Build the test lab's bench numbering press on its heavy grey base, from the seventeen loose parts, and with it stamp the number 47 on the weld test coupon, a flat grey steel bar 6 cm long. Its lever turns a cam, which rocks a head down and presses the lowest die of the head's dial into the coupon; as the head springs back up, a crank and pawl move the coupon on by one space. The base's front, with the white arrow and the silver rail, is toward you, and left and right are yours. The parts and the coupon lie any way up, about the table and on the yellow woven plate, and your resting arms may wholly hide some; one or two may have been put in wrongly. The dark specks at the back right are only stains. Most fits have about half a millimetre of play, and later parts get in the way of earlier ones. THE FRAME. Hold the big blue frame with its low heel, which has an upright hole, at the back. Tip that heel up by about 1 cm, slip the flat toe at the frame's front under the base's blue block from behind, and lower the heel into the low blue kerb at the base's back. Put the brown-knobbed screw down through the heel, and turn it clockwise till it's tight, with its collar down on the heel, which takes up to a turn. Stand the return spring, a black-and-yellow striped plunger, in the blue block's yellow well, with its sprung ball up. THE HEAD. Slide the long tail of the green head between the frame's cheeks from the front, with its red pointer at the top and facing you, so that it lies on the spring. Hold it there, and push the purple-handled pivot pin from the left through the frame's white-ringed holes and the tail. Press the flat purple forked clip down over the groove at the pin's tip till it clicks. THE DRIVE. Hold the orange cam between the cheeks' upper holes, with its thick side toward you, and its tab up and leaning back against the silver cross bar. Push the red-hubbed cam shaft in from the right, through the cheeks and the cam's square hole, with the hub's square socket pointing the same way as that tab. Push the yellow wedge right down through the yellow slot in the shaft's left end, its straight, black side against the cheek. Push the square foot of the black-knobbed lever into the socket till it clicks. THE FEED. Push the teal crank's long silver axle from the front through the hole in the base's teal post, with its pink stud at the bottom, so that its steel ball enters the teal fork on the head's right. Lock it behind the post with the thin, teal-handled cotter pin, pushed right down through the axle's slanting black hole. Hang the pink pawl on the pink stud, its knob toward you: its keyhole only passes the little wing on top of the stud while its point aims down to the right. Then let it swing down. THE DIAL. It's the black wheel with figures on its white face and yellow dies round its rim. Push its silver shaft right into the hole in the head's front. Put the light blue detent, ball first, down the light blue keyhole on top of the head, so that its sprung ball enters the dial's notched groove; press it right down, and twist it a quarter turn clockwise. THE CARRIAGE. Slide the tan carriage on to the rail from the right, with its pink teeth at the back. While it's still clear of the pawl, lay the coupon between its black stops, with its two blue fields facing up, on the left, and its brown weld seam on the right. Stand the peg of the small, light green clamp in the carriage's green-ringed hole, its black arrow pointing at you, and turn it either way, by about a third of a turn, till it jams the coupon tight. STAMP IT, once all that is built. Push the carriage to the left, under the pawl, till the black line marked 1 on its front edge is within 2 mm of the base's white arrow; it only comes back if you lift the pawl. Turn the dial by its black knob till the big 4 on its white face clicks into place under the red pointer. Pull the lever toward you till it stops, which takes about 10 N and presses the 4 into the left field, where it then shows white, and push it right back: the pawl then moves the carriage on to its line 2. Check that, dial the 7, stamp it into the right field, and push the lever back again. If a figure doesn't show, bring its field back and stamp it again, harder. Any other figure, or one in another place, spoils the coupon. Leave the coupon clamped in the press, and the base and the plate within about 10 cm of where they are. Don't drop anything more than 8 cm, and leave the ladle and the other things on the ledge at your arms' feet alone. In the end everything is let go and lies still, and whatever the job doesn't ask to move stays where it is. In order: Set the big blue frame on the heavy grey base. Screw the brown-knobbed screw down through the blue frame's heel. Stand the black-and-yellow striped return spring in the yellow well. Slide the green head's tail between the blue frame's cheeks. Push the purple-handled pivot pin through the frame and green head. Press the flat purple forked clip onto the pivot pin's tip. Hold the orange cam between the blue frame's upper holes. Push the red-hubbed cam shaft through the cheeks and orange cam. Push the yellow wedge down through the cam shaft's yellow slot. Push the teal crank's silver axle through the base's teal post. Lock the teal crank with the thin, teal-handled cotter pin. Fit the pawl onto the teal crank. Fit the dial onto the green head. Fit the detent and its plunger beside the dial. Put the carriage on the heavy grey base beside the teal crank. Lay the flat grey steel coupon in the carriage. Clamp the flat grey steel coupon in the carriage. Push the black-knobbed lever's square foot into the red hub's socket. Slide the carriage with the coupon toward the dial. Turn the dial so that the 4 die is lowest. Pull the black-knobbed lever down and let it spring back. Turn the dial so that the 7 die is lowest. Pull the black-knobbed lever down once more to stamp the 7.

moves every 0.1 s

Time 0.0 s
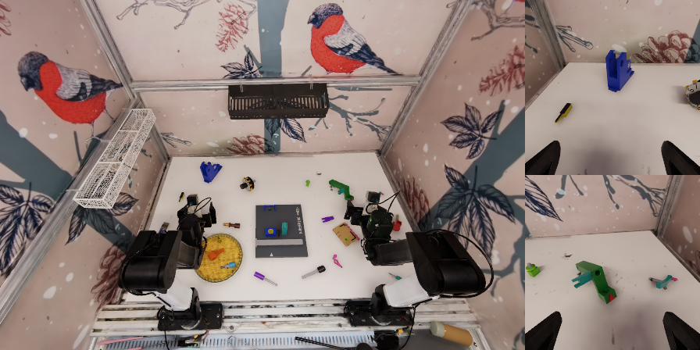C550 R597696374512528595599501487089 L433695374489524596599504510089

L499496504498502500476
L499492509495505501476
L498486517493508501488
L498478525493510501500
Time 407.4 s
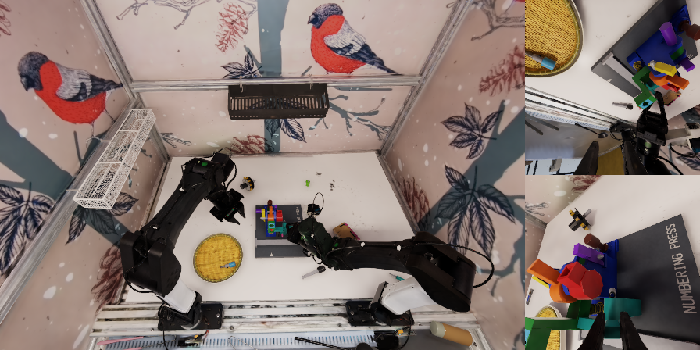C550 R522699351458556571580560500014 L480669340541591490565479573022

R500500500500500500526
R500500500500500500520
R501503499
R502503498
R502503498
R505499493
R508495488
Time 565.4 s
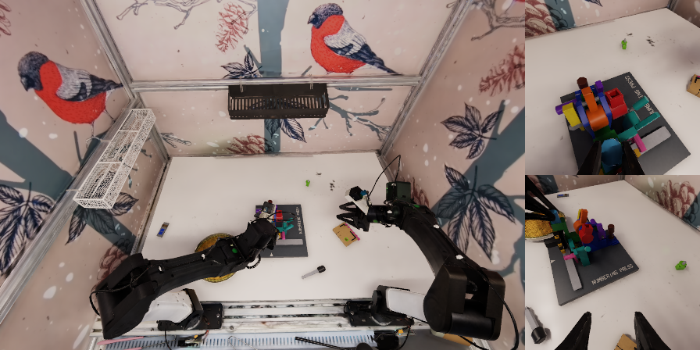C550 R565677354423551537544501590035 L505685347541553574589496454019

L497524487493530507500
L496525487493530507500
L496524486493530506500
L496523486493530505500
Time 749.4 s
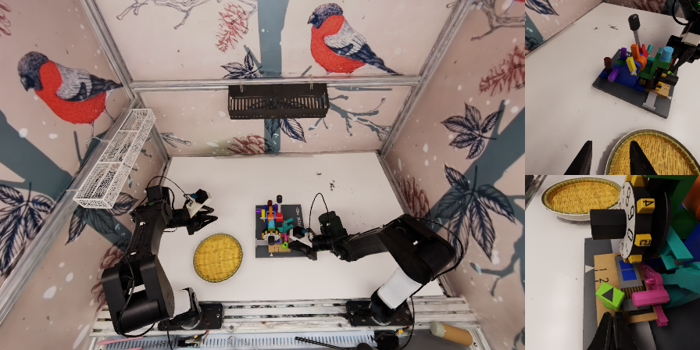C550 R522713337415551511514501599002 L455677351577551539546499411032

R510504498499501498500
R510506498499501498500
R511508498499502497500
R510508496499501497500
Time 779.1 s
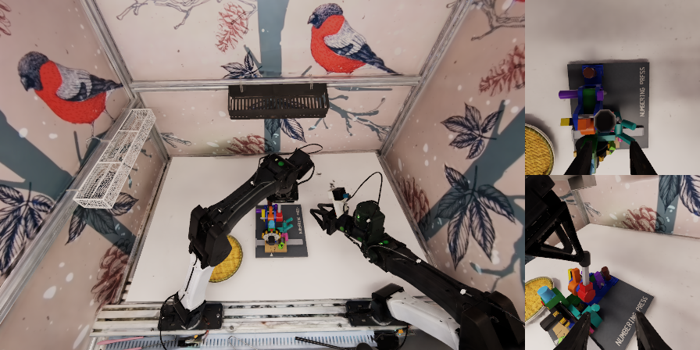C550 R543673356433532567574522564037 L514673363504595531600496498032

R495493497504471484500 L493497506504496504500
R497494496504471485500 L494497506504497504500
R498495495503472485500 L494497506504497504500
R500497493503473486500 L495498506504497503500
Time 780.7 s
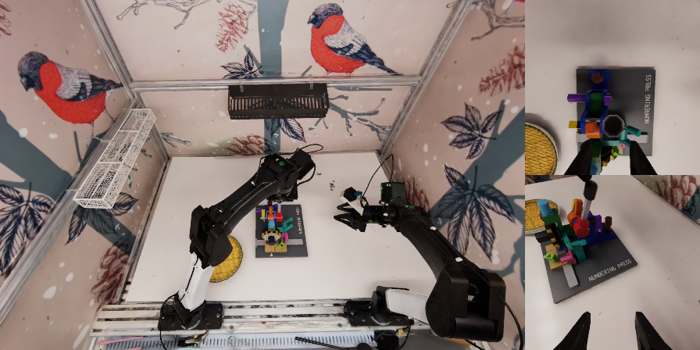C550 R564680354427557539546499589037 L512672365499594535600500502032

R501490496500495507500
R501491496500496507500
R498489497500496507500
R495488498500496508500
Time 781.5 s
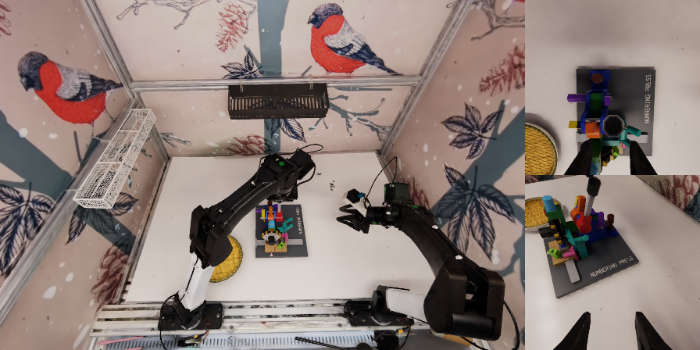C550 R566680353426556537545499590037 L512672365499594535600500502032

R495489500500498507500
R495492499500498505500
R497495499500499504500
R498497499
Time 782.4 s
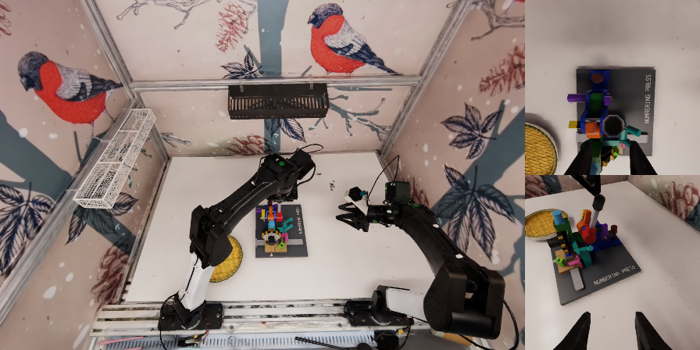C550 R564677353422551536542501591037 L512672365499594535600500502032

L500508505
L501512507500501499500
L502515509
L501514507
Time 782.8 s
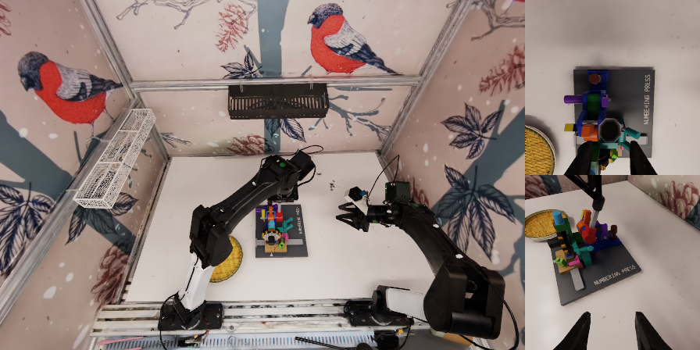C550 R564677353422551536543502590037 L513674365500594535600500501032

L500512507
L499512507
L499513507
L498511507
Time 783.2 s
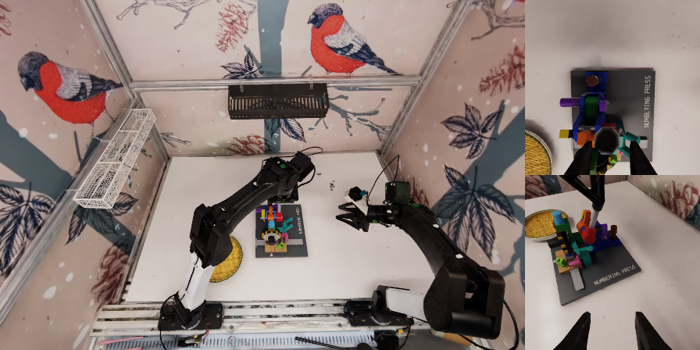C550 R564677353422551536543502590037 L513676366500594535600499501032

L498511507
L498513507
L498511507
L498509506
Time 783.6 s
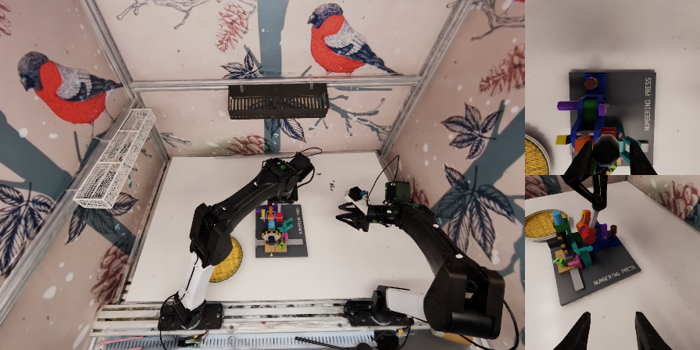C550 R564677353422551536543502590037 L514678367501593535600499501032

L498508505
L497507503
L497507503
L497505503
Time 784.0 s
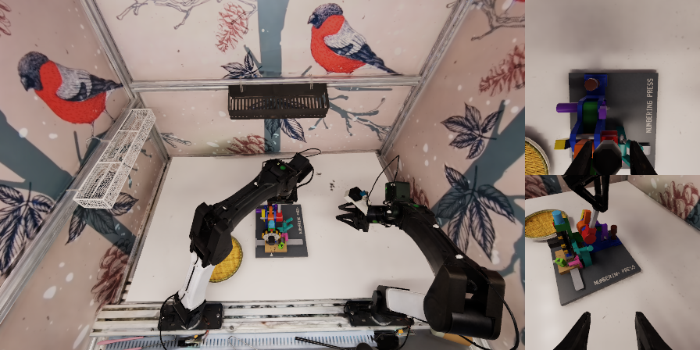C550 R564677353422551536543501590037 L513680368500594535600499501032

L499501502
hold
hold
hold
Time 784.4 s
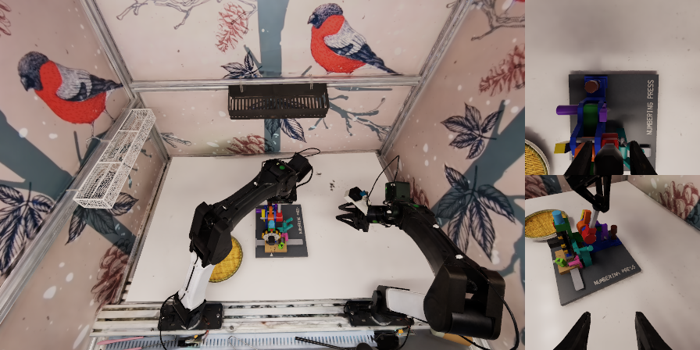C550 R564677353422551536543501590037 L513680368501594535600499501032

hold
L500499499500500500495
L500499499500500500495
L500499499500500500493
L500499499500500500493
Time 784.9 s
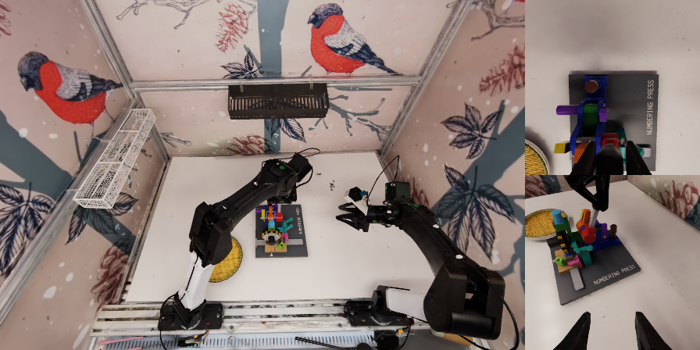C550 R564677353422551536543501590037 L513680368501594535600499501024

L500499499500500500493
L500499499500500500493
L500499500500500500493
L500499500500500500495
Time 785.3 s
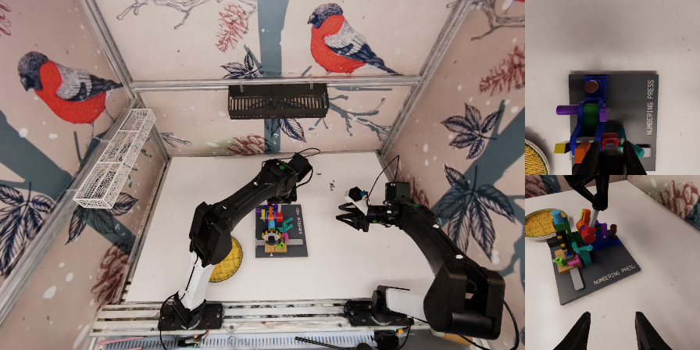C550 R564677353422551536543501590037 L513680368501594535600499501021

L500499500500500500495
L500499500500500500507
hold
hold
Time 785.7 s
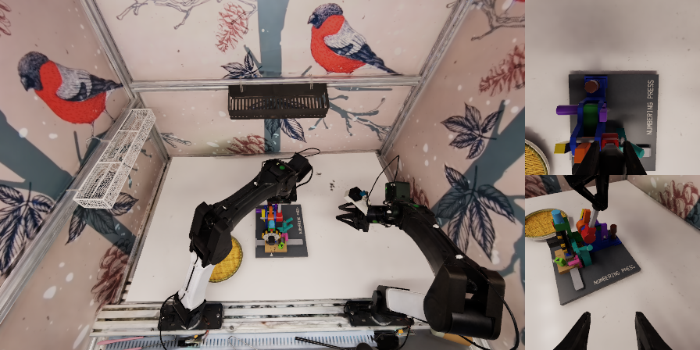C550 R564677353422551536543501590037 L513680368501594535600499501021

hold
L500500498
L500501497
L500500486496501500500
L498498476492501500500
L497498470489501501500
L497498465487501501500
L497498459485501501500
L497499454483502501500
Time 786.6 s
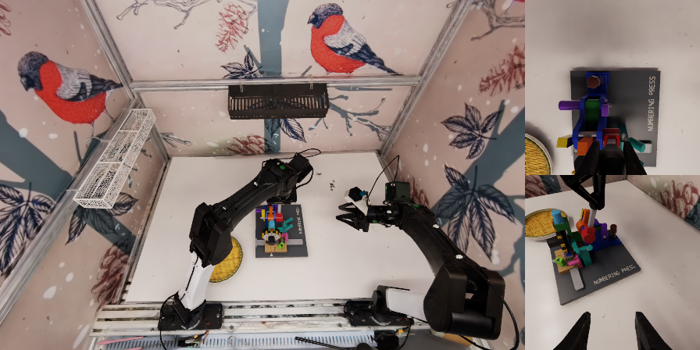C550 R564677353422551536543501590037 L512680366499594533600500501021

L497501450481502501500
L497503447480502501500
L496505446479501501500
L496508445478501502500
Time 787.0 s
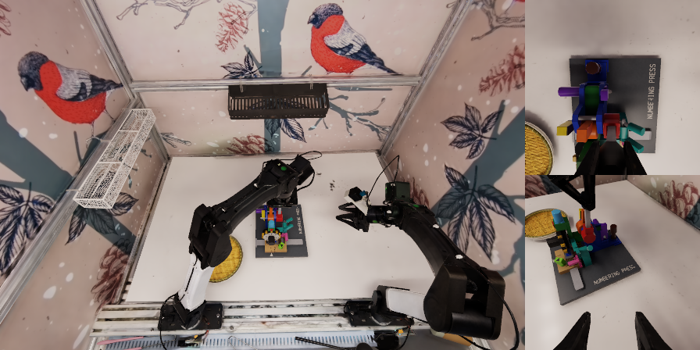C550 R564677353422551536543501590037 L513679362500596529600500501021

L495510443477501502500
L495513439475502502500
L494515438474502503500
L494518438474501503500
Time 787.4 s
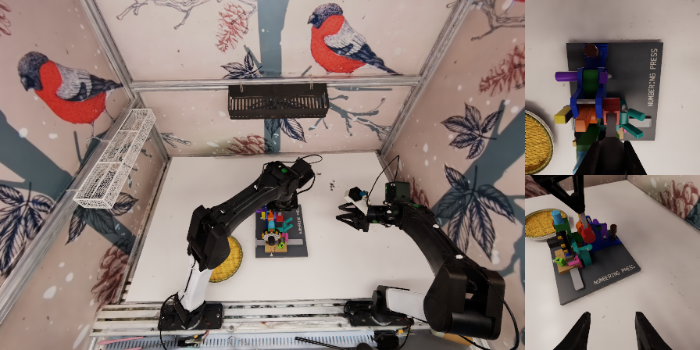C550 R564677353422551536543501590037 L513679356500597523600500500021

L494520442475501504500
L494522442475501504500
L494520450477500504500
L494521455478500504500
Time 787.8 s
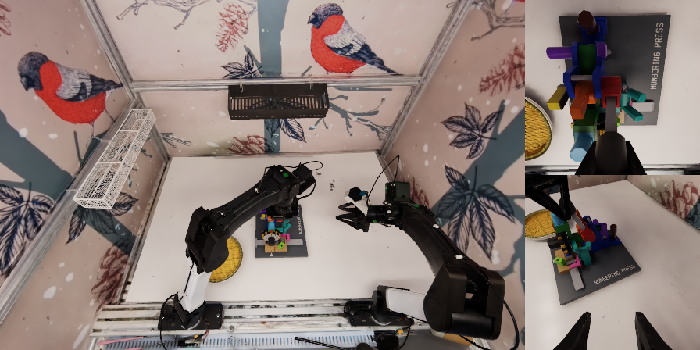C550 R564677353422551536543501590037 L513681349500599514600500500021

L494521459480500504500
L494521461481500504500
L494519466483500505500
L494519471485500505500
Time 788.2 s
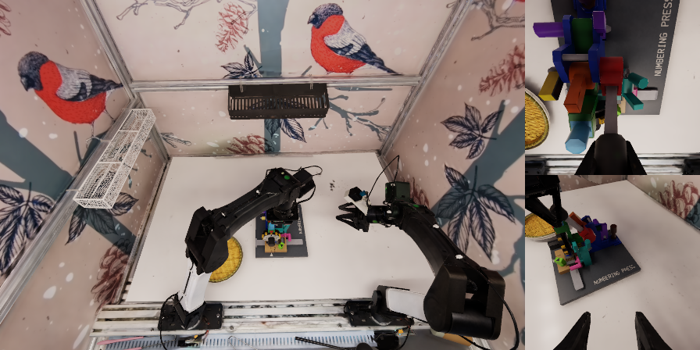C550 R564677353422551536543501590037 L512683344500600507600500499021

L494518473486500504500
L494520472486500505500
L494520474487499505500
L494517479489499505500
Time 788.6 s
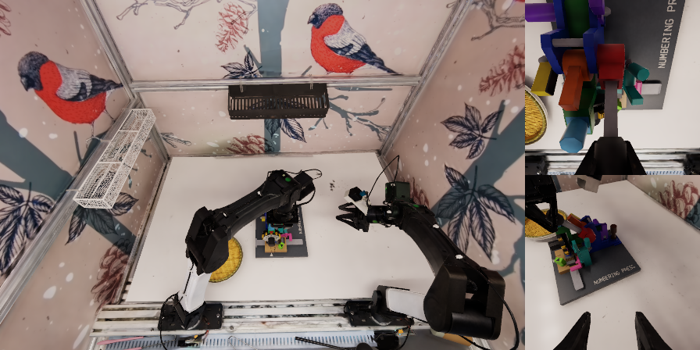C550 R564677353422551536543501590037 L512685341500600502600500499021

L494514482490499504500
L494513483491499504500
L494513483491499504500
L494513484491499504500
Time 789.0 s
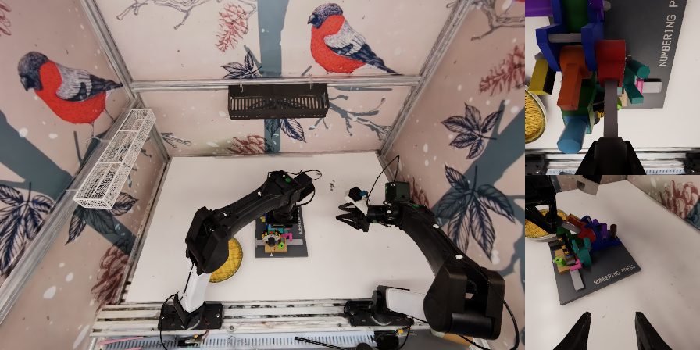C550 R564677353422551536543501590037 L512686340500600501600500499021

L494512484491499504500
L494512485492499504500
L494512485492499504500
L494510486492499504500
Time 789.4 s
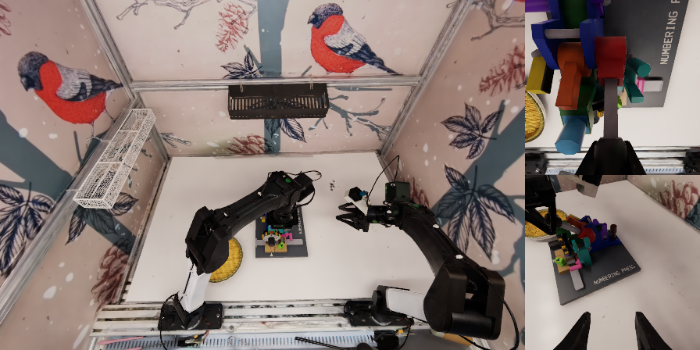C550 R564677353422551536543501590037 L512687340500600500600500499021

L494509487493500504500
L494509487493500504500
L494515484492500506490
L494520482491500507490
L493524480490500507490
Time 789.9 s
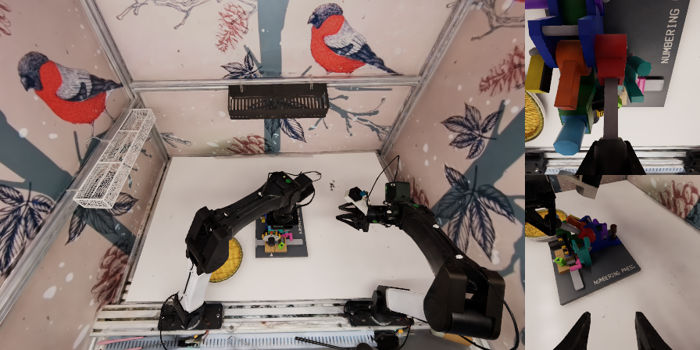C550 R564677353422551536543501590037 L512687339500600499600500499020

L493528479489500508490
L493527480489500508490
L492527480488500508490
L492530479488500509490
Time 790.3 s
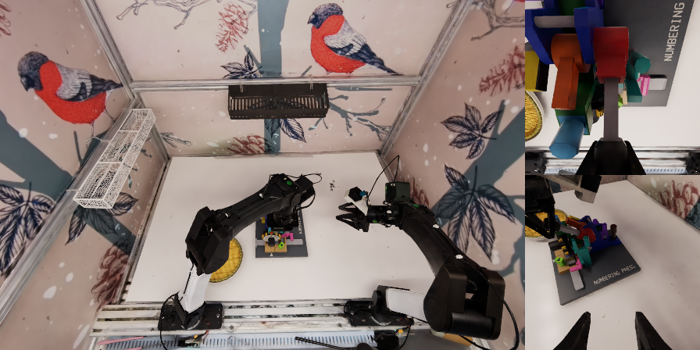C550 R564677353422551536543501590037 L513689338499600498600501500020

L492532478487500509490
L491532478487500509490
L491534477486500509490
L491536476486501510490
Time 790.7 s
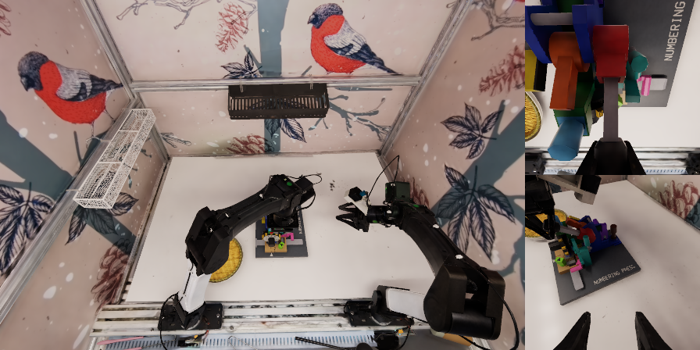C550 R564677353422551536543501590037 L513689338499600498600501500020

L491535476486501510490
L492534477486501510490
L492534477486500510490
L492534477486500510490
L491535476486501510490
L491534477486501510490
L491534477486501510490
L491534477486501510490
L491534477486501510490
L494525484491500507507
L496516490496500504500
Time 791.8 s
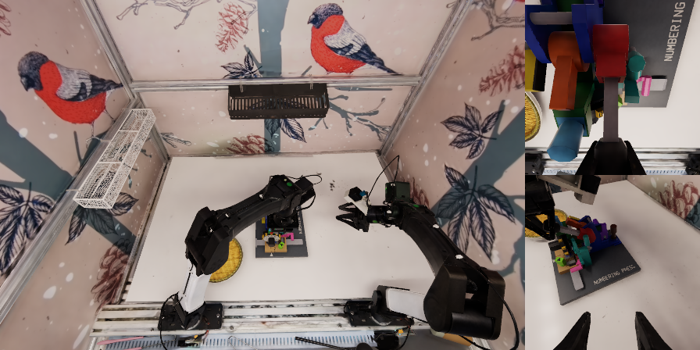C550 R564677353422551536543501590037 L513689338500600499600500500021

L499508497500499501500
L500501503504499498500
L501496510507499498500
L502492517510498498500
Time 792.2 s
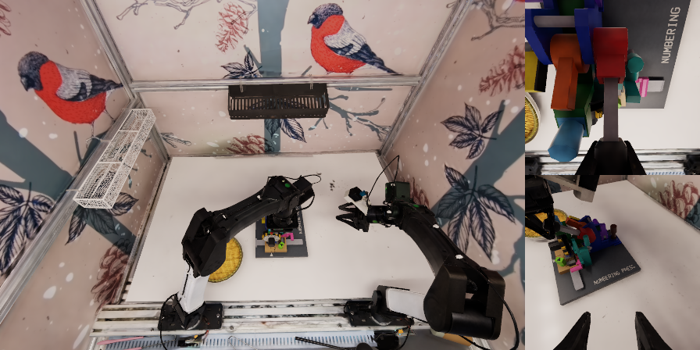C550 R564677353422551536543501590037 L513689338502600501600498501021

L502489521511498499500
L502486524512498499500
L501483528514499499500
L502481532515499499500
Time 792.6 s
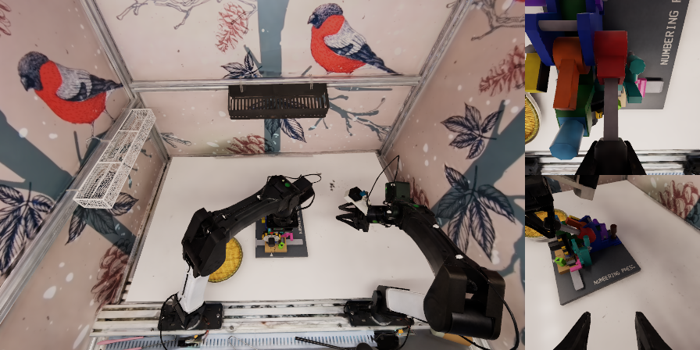C550 R564677353422551536543501590037 L513688339501600502600499501021

L502480536517499499500
L502480540518499499500
L502481543519499499500
L503480547520498499500
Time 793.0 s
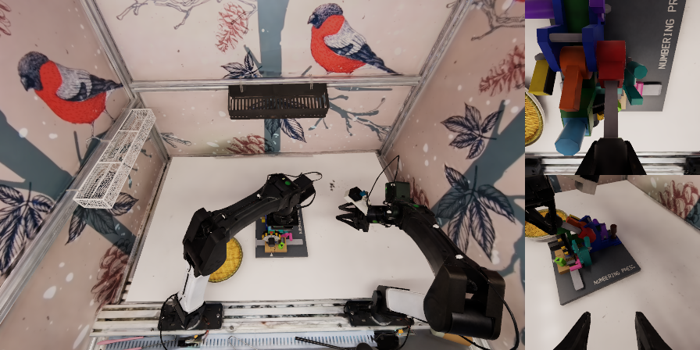C550 R564677353422551536543501590037 L513687340501600504600499500021

L502480551522498498500
L502481555523498498500
L502484558524498498500
L502485561525498498500
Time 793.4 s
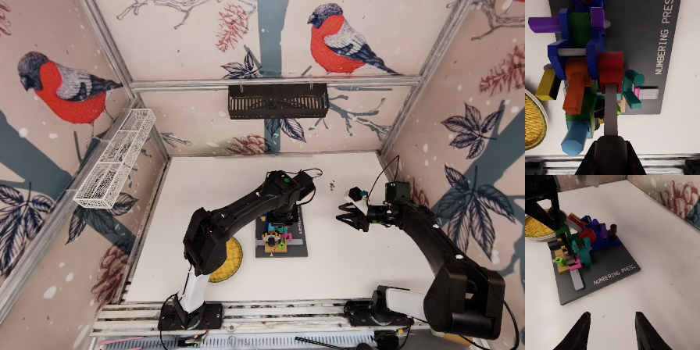C550 R564677353422551536543501590037 L513684343501600508600499499021

L502488564526497499500
L502490567527497499500
L502492564525496499500
L502495564525496499500
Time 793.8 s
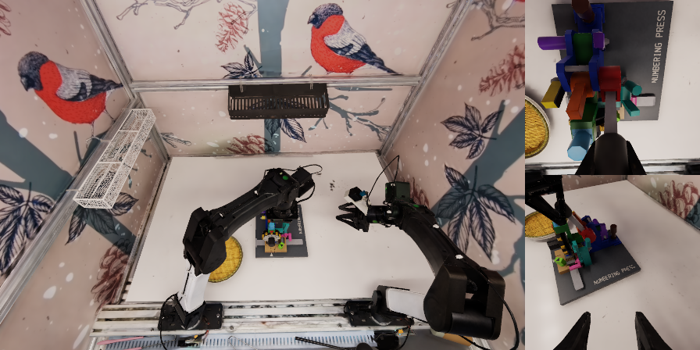C550 R564677353422551536543501590037 L513683347502599513600498498021

L502498563524496499500
L502500562524496500500
L502501558522496500500
L502504555521496500500
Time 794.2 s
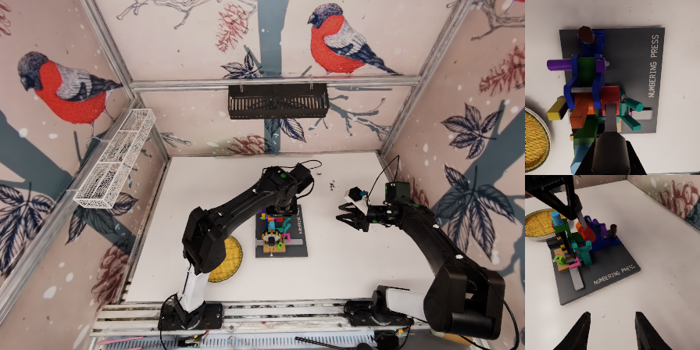C550 R564677353422551536543501590037 L513681353503598522600498499021

L501506550518496500500
L502508543515497501500
L502509536513498501500
L501508528510499501500
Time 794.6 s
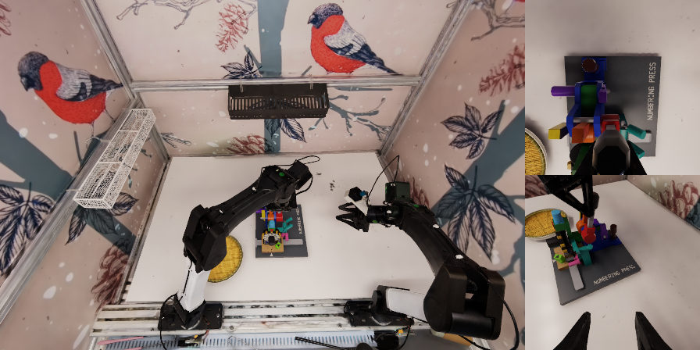C550 R564677353422551536543501590037 L513683361502595532600497501021

L501506521507499501500
L501504516505499501500
L501504514505499501500
L501503513504499501500
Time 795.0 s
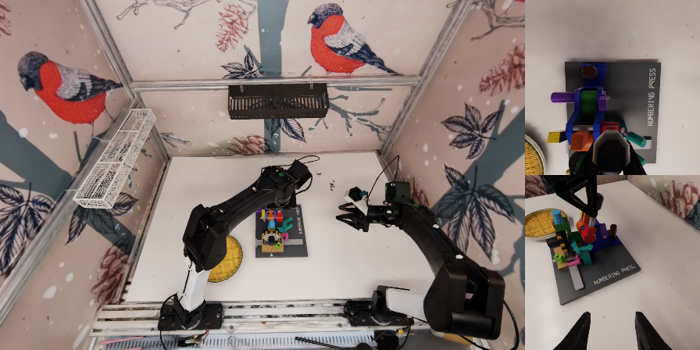C550 R564677353422551536543501590037 L513683363502594533600497501021

L501503513504499501500
L501503512504500501500
L501502511504500501500
L501503511503500501500
L500501505502500500490
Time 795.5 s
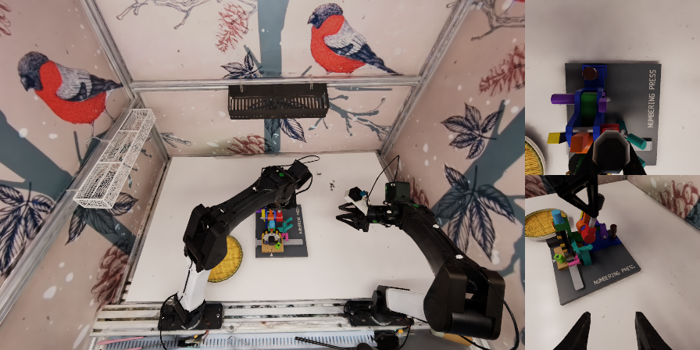C550 R564677353422551536543501590037 L513683363502594534600498501020

L500500500500500500490
L500500500500500500516
L500500500500500500517
L500499500500500500512
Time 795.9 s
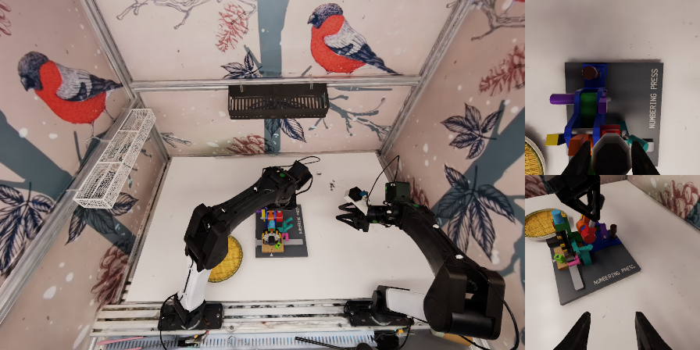C550 R564677353422551536543501590037 L513685363501594533600499501035

L500495500
L500493500
L500493501
L500486498
L500479495
L500472493
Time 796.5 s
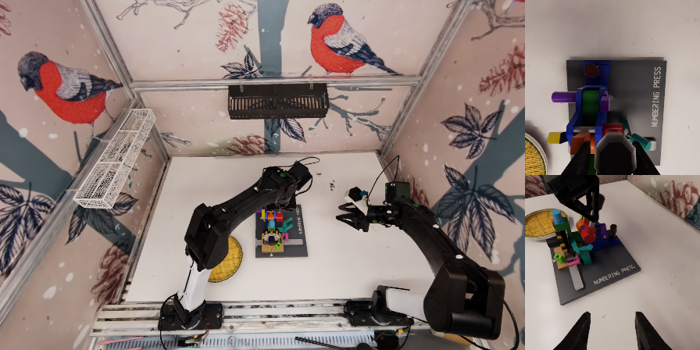C550 R564677353422551536543501590037 L512684363500595532600500501036

L501466493502500498500
L500472495502500498500
L500479495
L499486496
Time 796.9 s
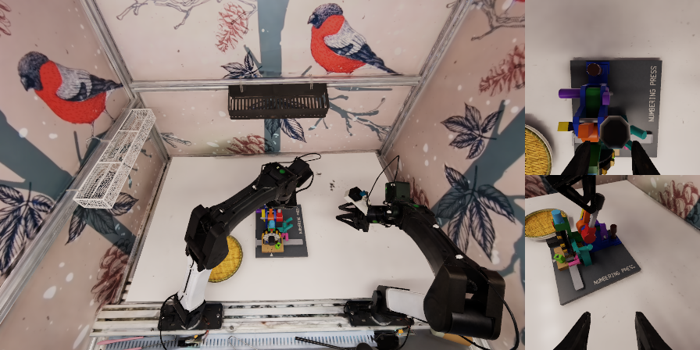C550 R564677353422551536543501590037 L512680362500595532600500501036

L501486497502499498500
L502486498502499497500
L502486499503499497500
L502486499503499497500
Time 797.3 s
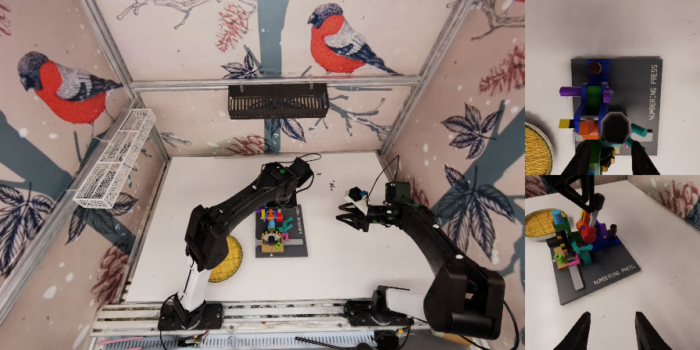C550 R564677353422551536543501590037 L512680361499595531600500501036

L501488500502499497500
L501490500
L500494501
hold
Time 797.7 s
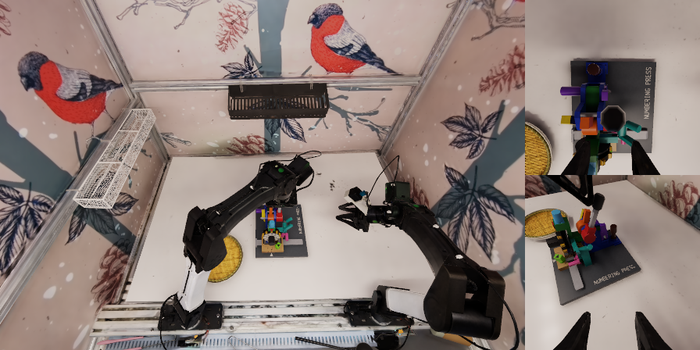C550 R564677353422551536543501590037 L512676361502594534600497502036

hold
L500502500
hold
L500502500
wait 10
L499492498504506504500
L499483496508512507500
L497477493512517510500
L495471492516520512500
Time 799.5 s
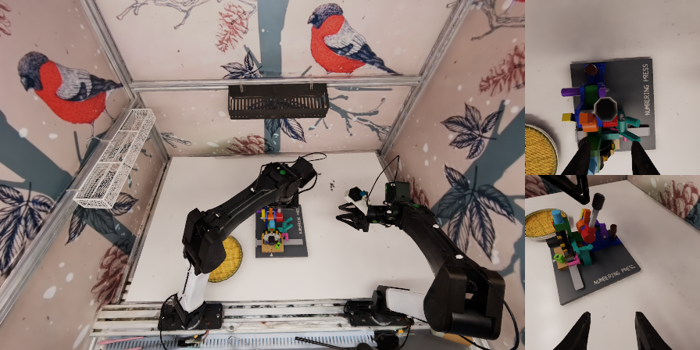C550 R564677353422551536543501590037 L513674360502593536600500494036

L492473491517521514500
L492477493519521515500
L493485494519520516500
L494489494519520516500
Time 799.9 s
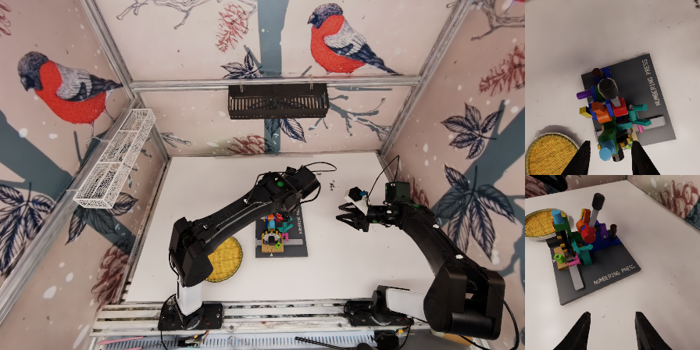C550 R564677353422551536543501590037 L511668353500587550594516472036

L495491494520519516500
L496491494521518515500
L496493493522518515500
L497495493522517515500
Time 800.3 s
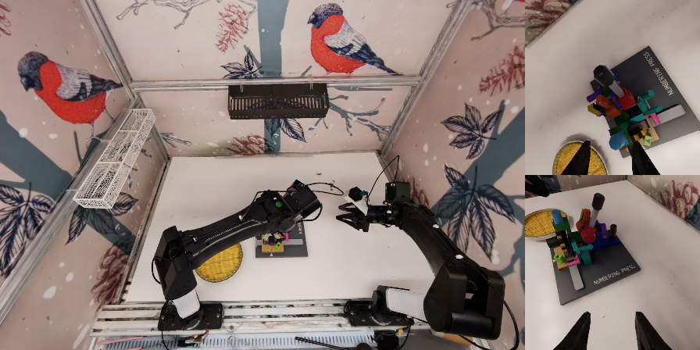C550 R564677353422551536543501590037 L509669348499579562583535457036

L497499492523516516500
L498501491523515516500
L497504490523514516500
L497505490523513516500
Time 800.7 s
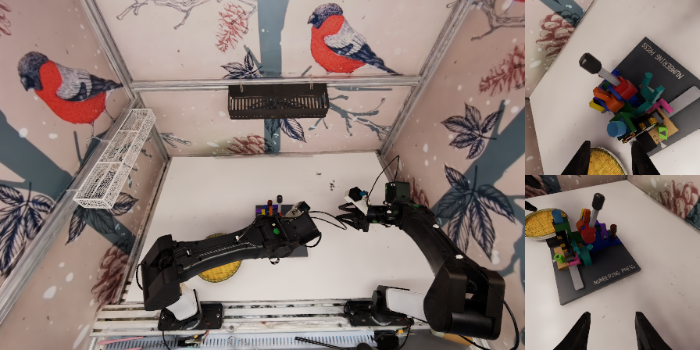C550 R564677353422551536543501590037 L508674341500568573566555449036

L497506490524512515500
L498508489524512515500
L498510489525511516500
L498511490525509516500
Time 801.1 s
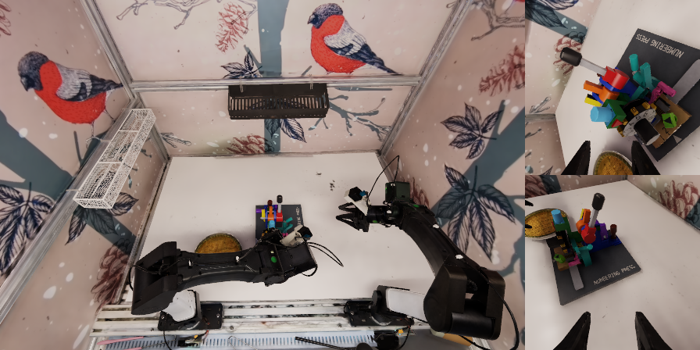C550 R564677353422551536543501590037 L506681334502555584546574451036

L498513491525508516500
L498515491525507516500
L497519492525505517500
L498523492525504519500
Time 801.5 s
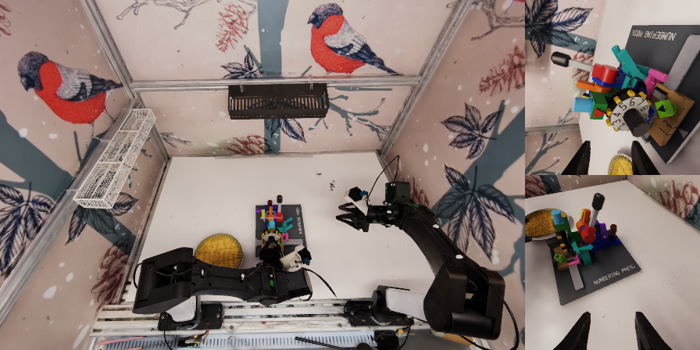C550 R564677353422551536543501590037 L505689329504539592526589462036

L498520496523502517500
L498515498522501515500
L498508501519500511500
L498504501517499509500
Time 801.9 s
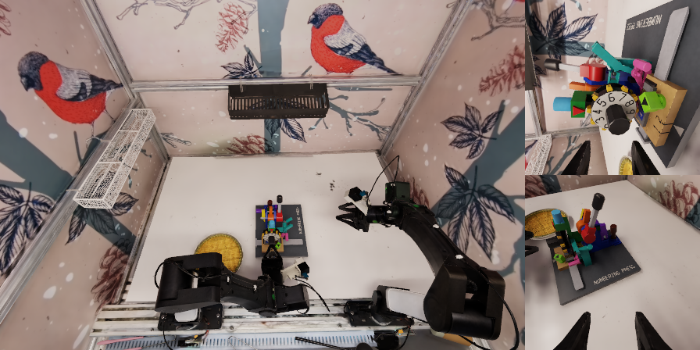C550 R564677353422551536543501590037 L505696328503525597510596475036

L498502502514499507500
L498501501512498506500
L497502501510498506500
L497502501509498506500
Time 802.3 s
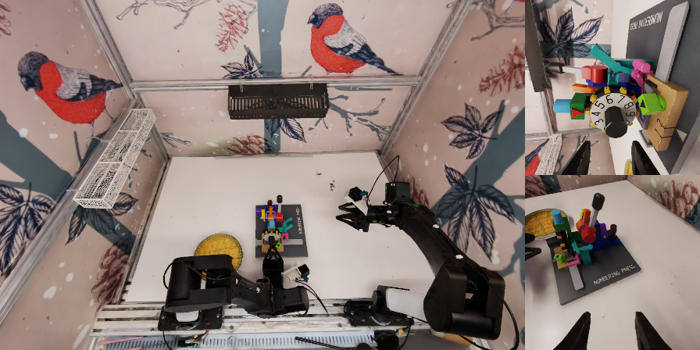C550 R564677353422551536543501590037 L505697328503518598506598482036

L496502501509498506500
L495502501508498506500
L496502501508498505500
L496502501507498505500
